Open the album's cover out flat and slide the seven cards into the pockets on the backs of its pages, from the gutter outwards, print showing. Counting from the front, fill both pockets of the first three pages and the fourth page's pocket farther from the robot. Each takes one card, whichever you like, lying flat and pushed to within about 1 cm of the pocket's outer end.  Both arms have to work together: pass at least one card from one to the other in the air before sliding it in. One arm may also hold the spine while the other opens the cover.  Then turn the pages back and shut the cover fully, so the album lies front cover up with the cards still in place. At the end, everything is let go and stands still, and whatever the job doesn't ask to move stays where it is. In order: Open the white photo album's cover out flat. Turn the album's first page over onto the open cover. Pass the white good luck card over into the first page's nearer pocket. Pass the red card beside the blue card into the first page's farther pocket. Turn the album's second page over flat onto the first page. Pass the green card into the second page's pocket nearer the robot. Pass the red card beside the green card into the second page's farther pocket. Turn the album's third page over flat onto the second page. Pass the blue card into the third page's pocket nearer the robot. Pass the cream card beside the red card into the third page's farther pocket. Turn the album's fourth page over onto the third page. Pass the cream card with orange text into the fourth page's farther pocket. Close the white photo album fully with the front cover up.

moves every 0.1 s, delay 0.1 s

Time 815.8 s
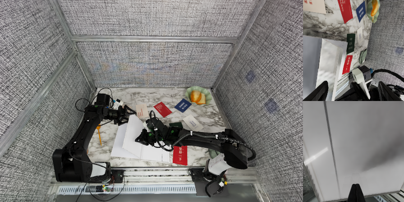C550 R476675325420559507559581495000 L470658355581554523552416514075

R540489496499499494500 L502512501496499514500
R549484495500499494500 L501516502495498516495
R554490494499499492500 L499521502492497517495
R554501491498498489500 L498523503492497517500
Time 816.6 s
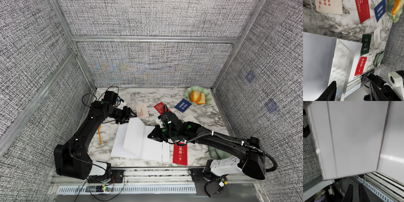C550 R497668328427568508568574496006 L470664355564574520572433517044

R536522505500490488508 L459541499498499497489
R532519503500490490506 L462543497499501490500
R526515501499491492500 L473534498501504487500
R524513502499491492506 L479532500504505484500
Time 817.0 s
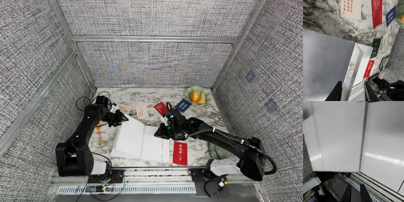C550 R506672332433574506574567500014 L457674355564573522570432522033

R524512503499491492506 L482532500506506482500
R523511502499492493500 L484531498506505483500
R526513503499492492505 L484533498506504482500
R528514504499491492505 L485533498507504481500
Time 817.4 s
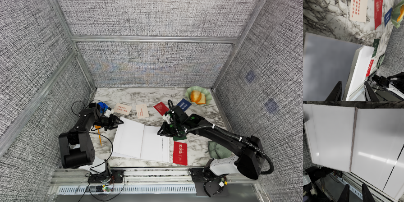C550 R512676336438578504578562505021 L448685356575562523559422518033

R523511502499492493500 L490525498506503484500
R525512502499492493506 L487520497505502487500
R527512502499491492506 L483513496505502489500
R531514506499491491509 L473508497503501491500
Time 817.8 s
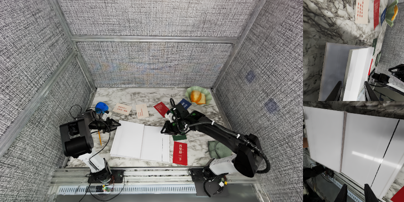C550 R517678339443582503582557510027 L443693357581554524552416513033

R533515507498491490506 L467504498501501493500
R531515504498491491508 L479483496500501494500
R529513502498492491505 L494467492498502495500
R527512500498492492500 L504460489496502495500
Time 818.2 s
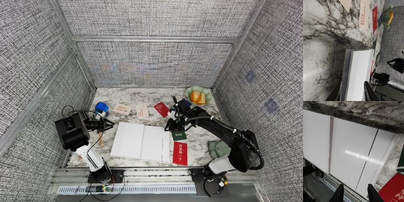C550 R525682345449586501585550515036 L432693360582550527550414509033

R528512502499492491506 L520464490495500495500
R530513504499492491506 L534471492495498495500
R525511500498494492500 L534482493494497494500
R524510499497494493506 L538492496494495492500
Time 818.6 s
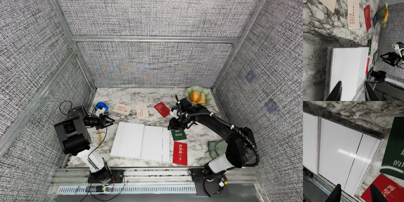C550 R532685349455589501587544521043 L437682359582551526551414506033

R523509498497494493506 L538501502494493492500
R525510501497494493500 L543504504494492493500
R520509497497496494500 L532501506496494494500
R520509496497495494505 L529501509498492494500
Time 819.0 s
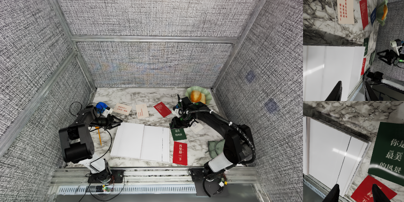C550 R538687352460592500589538526048 L452682358583550525550414509033

R521509497497495494505 L531504509497492494500
R524510499496495493500 L541507506497493494500
R520508497496496494500 L530503507498494495500
R519508496496496494506 L527505511499492496500
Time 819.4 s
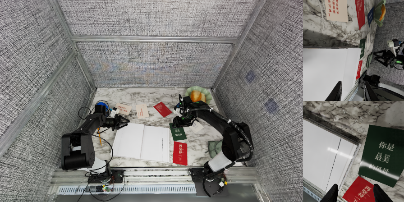C550 R541689355464593500589534529052 L462683358584548527546412512033

R520508496496495494506 L528508512498491497500
R524510499496496494500 L538511509498492498500
R520508496496497495500 L527507508499493499500
R520508496496496495506 L525505512501492499500
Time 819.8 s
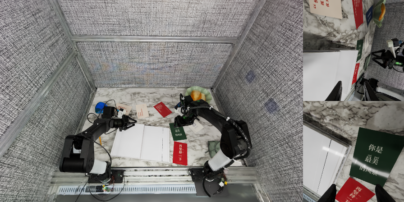C550 R546691358469595501590530532057 L473685359584547528545412515033

R520508497496495494506 L527505513501491499500
R523510499496495493500 L536508510501491499500
R519508495495496495500 L526509508500493499500
R519508495495496495505 L524511511499491499500
